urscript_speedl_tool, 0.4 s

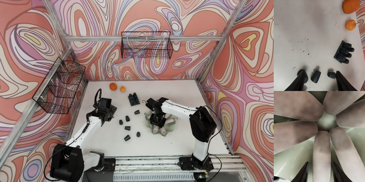R 133 832 348, -4 98 -17, 90 -4 -44, 41. L -186 768 437, 5 80 59, 46 -55 70, 56. Camera 896, 0 78 63, 100 1 0

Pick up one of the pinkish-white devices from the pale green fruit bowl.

speedl(in_tool([0.006, 0.002, 0.037, -0.11, -0.04, 0.01]), a=5) # right
rq_move(147) # right
speedl(in_tool([-0.105, 0.016, 0.011, 0.70, -0.16, -1.10]), a=5) # left
rq_move(108) # left
